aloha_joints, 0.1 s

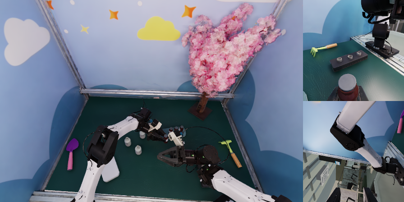R joints 31 64 22 56 -61 93, 171 -41 282, 0 99 12, 14 12 -98, 32. L joints -30 136 104 -41 85 72, 324 -79 149, -48 -87 -8, -88 48 1, 25. Camera -56 -1 860, 68 0 -73, -1 -100 0
[-0.523, 2.373, 1.824, -0.713, 1.483, 1.260, 0.27, 0.541, 1.112, 0.387, 0.969, -1.066, 1.619, 0.34]

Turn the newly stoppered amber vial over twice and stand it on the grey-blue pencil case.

[-0.522, 2.356, 1.815, -0.707, 1.491, 1.245, 0.00, 0.541, 1.113, 0.387, 0.968, -1.066, 1.619, 0.35]
